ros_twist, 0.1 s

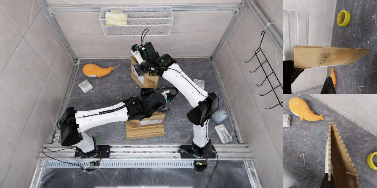R 402 32 292, 57 39 -72, 60 -80 4, 2. L 271 -28 264, 89 -14 -43, -45 -14 -88, 0. Camera -150 13 922, 51 1 -86, 0 -100 -1

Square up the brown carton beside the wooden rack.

right_twist: {linear: {x: 0.000, y: 0.000, z: 0.000}, angular: {x: 0.00, y: 0.00, z: 0.00}}
right_gripper: {position: 0.000}
left_twist: {linear: {x: 0.090, y: -0.032, z: -0.029}, angular: {x: -0.01, y: 0.01, z: -0.03}}
left_gripper: {position: 0.000}
